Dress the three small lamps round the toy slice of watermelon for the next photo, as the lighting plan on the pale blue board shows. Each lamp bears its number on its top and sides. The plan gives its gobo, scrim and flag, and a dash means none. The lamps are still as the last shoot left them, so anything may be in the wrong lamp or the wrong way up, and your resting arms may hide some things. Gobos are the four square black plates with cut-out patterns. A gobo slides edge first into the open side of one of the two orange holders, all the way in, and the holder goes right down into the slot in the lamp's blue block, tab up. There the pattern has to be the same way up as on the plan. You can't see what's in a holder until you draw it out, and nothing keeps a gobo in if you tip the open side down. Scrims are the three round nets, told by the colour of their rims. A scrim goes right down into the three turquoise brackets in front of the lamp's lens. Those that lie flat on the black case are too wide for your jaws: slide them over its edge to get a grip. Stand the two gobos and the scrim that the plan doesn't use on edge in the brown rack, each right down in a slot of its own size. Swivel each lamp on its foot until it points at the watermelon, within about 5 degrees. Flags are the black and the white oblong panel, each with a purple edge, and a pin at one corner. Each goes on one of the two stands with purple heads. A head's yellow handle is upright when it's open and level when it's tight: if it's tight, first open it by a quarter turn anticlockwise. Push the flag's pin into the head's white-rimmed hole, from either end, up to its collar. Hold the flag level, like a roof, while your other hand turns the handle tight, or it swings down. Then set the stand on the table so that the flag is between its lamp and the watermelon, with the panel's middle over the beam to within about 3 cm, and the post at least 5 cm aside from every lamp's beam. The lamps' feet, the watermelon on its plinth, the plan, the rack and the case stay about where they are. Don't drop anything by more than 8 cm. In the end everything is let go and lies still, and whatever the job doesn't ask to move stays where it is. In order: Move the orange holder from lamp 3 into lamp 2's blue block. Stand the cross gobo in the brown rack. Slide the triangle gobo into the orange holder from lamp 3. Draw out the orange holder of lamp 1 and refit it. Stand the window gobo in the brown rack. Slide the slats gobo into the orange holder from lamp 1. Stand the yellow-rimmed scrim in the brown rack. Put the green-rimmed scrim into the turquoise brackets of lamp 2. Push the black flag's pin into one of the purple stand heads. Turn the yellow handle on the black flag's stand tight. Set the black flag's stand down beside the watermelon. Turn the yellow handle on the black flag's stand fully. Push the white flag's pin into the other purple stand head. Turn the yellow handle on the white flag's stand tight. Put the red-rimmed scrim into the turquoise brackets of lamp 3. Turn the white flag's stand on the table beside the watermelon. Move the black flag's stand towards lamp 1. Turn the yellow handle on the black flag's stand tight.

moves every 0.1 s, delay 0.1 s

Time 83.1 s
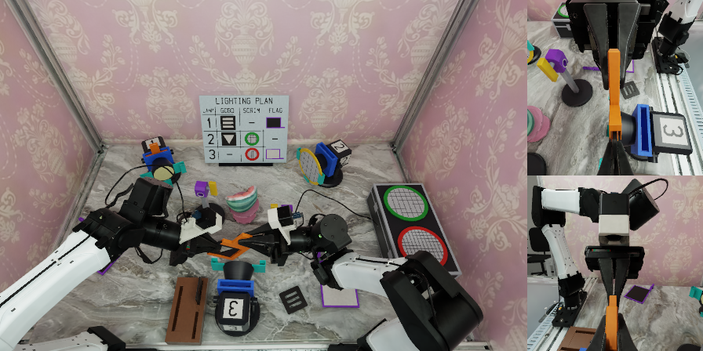C551 R489653334401488492492500600008 L479662333581558507508500400002

L509506501
L506504501
L504503500
L503502500
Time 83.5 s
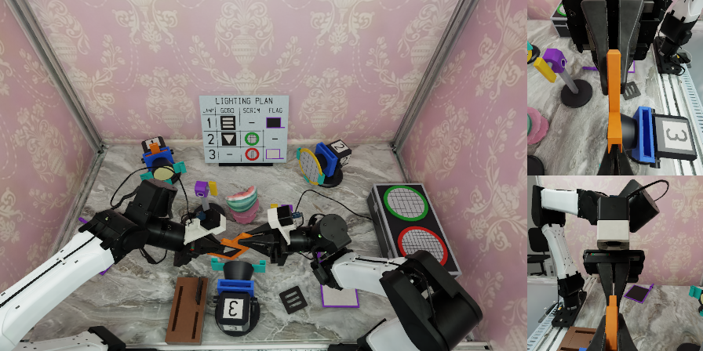C551 R489653334401488493492501600008 L480663333581559507509500400002

L503501500
L503501500
L503501500
L502500500
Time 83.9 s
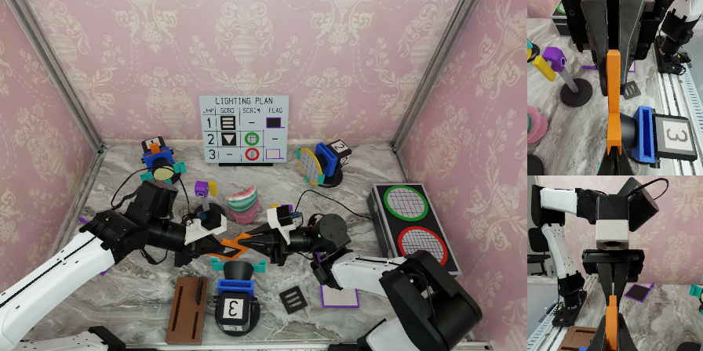C551 R489653334401489493492501600008 L481664333580559507509500400002

R500498499 L502500501
R500498499 L502499501
R500497500
R500498499
R500497499
R500498499
R500498499 L501499500501500500514
R500497499 L501499500501500500514
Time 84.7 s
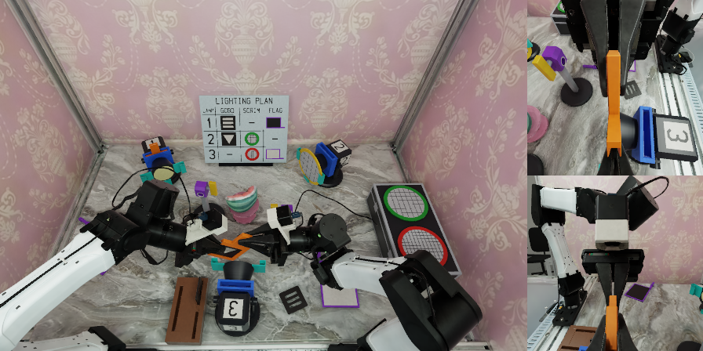C551 R489653335401489493492501600008 L481664333580560507509500400003

R500498499 L500499500501500500511
R500500497 L496500502
R500501497 L495501502
R500501497 L496501501
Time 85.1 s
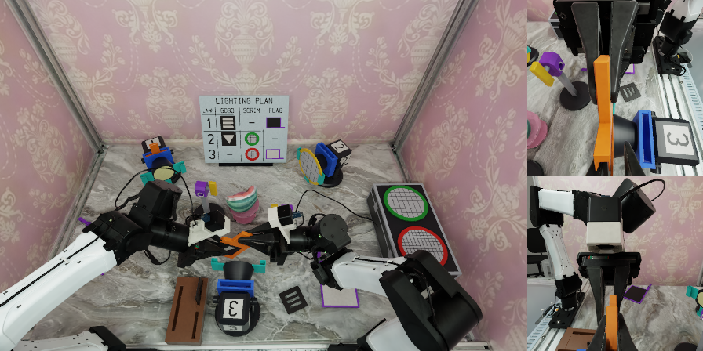C551 R489653335401488494494500600008 L483663333581559507507501400015

R500501497 L487495500
R500501497 L478489500
R500501497 L473483498
R500501498 L475475492
R500501498 L484479489500503498500
